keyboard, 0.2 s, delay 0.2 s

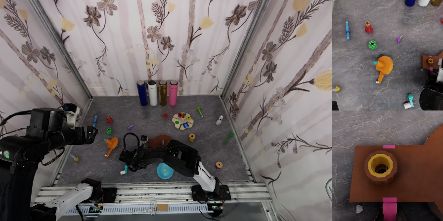R -127 854 384, 6 71 70, 100 1 -10, 12. L -344 509 311, 4 74 67, 100 -4 -2, 101. Camera 877, 0 77 64, 100 0 0

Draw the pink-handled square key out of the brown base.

R> a1 s5 x12
